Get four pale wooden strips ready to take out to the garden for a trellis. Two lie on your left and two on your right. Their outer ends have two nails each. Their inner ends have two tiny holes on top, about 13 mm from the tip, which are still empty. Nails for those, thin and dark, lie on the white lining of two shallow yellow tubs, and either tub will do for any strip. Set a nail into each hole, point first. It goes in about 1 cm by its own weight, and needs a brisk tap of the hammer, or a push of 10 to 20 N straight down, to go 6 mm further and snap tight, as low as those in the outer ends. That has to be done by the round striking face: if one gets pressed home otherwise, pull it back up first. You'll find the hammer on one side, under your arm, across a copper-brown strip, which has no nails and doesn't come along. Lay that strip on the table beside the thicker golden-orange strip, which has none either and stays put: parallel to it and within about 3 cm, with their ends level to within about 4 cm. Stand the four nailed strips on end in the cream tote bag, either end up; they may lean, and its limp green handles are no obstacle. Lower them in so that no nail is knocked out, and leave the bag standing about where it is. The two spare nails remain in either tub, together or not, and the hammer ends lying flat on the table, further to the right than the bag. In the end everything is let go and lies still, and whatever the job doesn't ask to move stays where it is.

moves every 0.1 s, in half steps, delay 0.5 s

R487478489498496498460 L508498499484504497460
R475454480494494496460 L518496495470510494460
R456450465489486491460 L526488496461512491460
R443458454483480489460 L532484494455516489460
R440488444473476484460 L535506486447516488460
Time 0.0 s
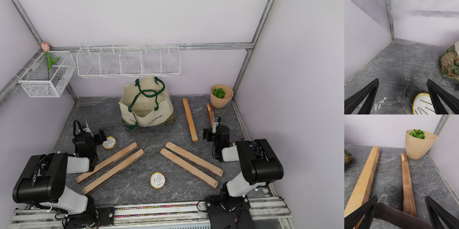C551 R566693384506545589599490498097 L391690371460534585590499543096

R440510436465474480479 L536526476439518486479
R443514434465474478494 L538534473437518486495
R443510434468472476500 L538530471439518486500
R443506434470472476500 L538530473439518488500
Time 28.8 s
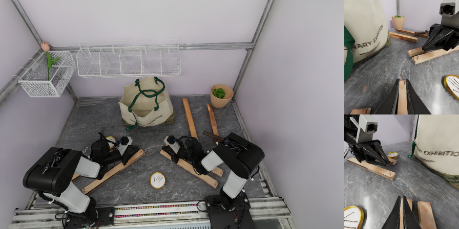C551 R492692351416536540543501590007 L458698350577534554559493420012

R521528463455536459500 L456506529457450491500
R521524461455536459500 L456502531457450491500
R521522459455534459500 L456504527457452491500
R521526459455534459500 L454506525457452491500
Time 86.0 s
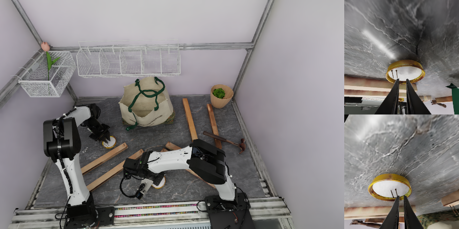C551 R480708318508597523414495551011 L413708366526596488551497586012

R510498499 L494500494
R504498500 L498498496
hold
hold
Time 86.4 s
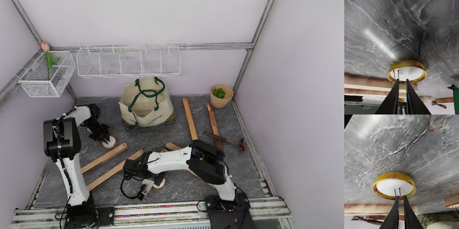C551 R482708318512596524413499549011 L412709365525596485550500586012

hold
hold
R492504501 L500502502
R488508501 L500504504
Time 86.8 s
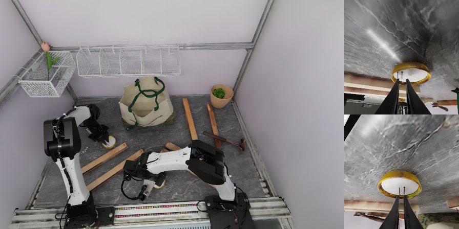C551 R484708317516596523413502549011 L411709364524596483550503586012

R484510503 L497506508
R486510501 L497508508
R490510501 L497512508
R494512500 L499516508
R494510500 L499514510
R494508500 L499512510
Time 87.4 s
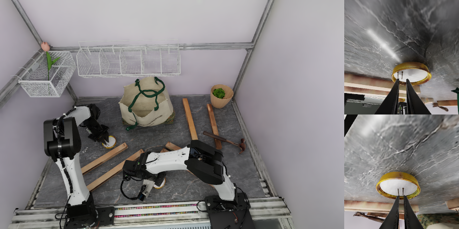C551 R483708317516596523413503549011 L411709364524596483550503586012

R496506500 L499510510
R498504500 L499510510
R498504500 L499510510
R496504500 L499510510
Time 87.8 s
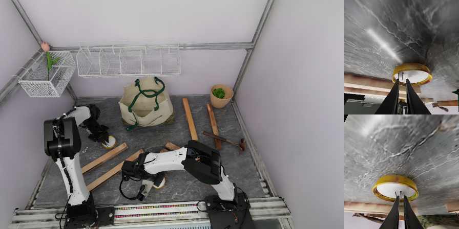C551 R482710318517596523413503549011 L411709364524596483550503587012

R498504498 L499508508
R500504498 L500506506
R502504498 L500502504
R504504498
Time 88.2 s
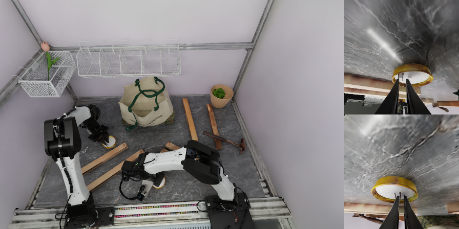C551 R482710318516596523413503549011 L411710364524596482550504587012

R504504498
R504502498
hold
hold
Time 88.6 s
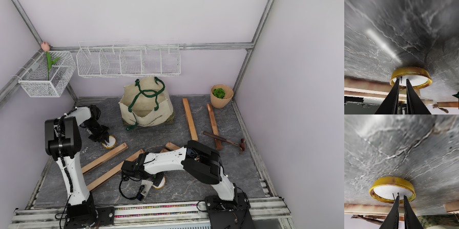C551 R481710318515596524413502549011 L411711365524596483550503587012

R506500498 L500506500
R508502499 L500514500
R510500501 L498514500
R506498502 L500512498
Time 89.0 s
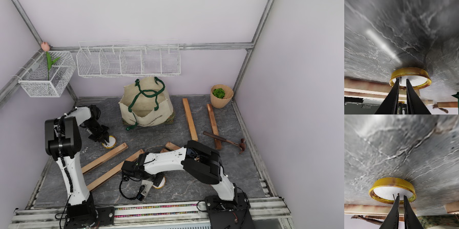C551 R481711318515596524413502549011 L411711365524596483550503587012

R506496502 L500512498498500500496
R506496502 L500512498
R506496502 L500512498
R506496500 L500512498
R506496500 L500512498498500500493
R506496500 L500512498498500500493
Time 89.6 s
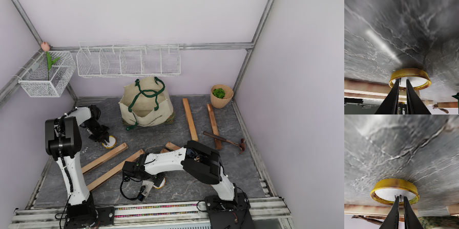C551 R482711318516596523413503549011 L411712365524596484550502586011

R506496502 L498512498
R506496500 L498512498
R504496500 L498512498
R504496500 L498502498
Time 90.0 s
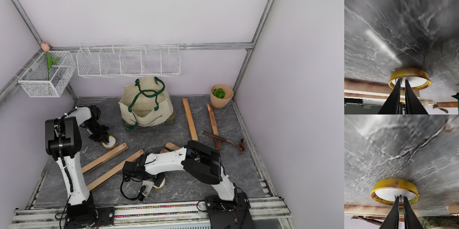C551 R482711318515596524413502549011 L411712365524596484550502586004

R504496500 L498494498
R504498500 L498488498
L498484498
L498478498
L498472498
L498466498
R496498500 L498468496
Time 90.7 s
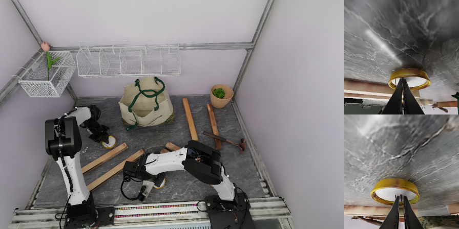C551 R482711318515596524413502549011 L411712365524596484550502586001

R496498500 L500472494
R496498502 L500474494
R496498502 L500474494
R496498502 L498474494
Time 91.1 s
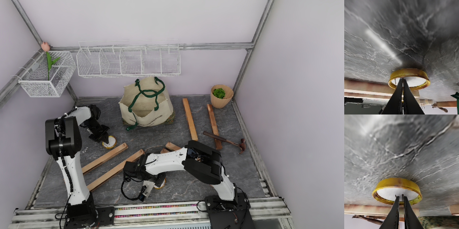C551 R483711318516596524413503549011 L411711366524596483550502586001

R496498500 L498474496
R496498500 L500476496
R496498500 L500480498
R496498502 L500484498
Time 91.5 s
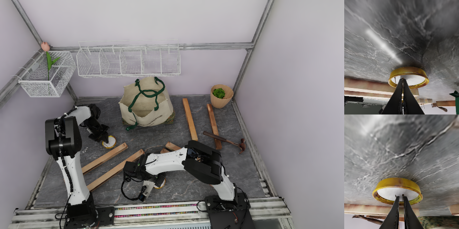C551 R483711318516596524413503549011 L411711366524596483550502586001

R496498502 L500486502
R496498502 L500486504
R496498500 L500488506
R496498500 L500492504
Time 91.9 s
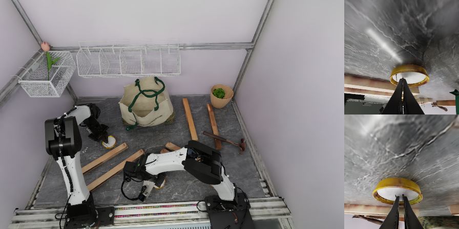C551 R483711318516596524413503549011 L411709365524595482550504586000

R496498500
R496498502
hold
hold
